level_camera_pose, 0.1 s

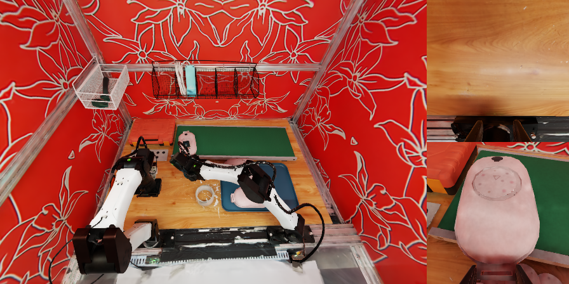R -114 776 521, -14 56 82, 98 -3 19, 37. L -248 735 295, 1 100 0, 100 -1 3, 31. Camera 856, 2 78 63, 100 -2 0
R472694380486556582598497519037 L438684324501600500600499503031

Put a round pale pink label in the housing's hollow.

R469686389489548587599501512024 L438684324501600500600499503030
